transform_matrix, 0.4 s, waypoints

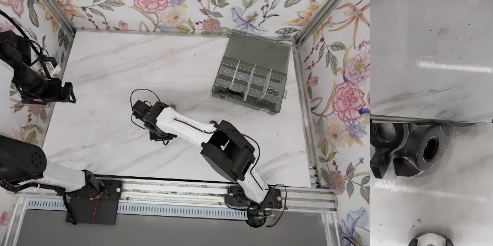R 222 54 15, -1 -1 -100, 16 -99 1, 23. L 280 403 198, -1 0 -100, 10 -100 0, 95. Camera 30 -35 792, 31 1 -95, 5 -100 0
right matrix: 0.987 0.160 -0.007 0.222 0.160 -0.987 -0.010 0.054 -0.008 0.009 -1.000 0.015; gripper: 0.023
left matrix: 0.995 0.098 -0.012 0.280 0.098 -0.995 -0.003 0.403 -0.012 0.002 -1.000 0.198; gripper: 0.095

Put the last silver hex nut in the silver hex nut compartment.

right matrix: 0.987 0.160 -0.013 0.222 0.160 -0.987 -0.009 0.054 -0.015 0.007 -1.000 0.031; gripper: 0.000
left matrix: 0.995 0.098 -0.013 0.280 0.098 -0.995 -0.003 0.402 -0.013 0.002 -1.000 0.198
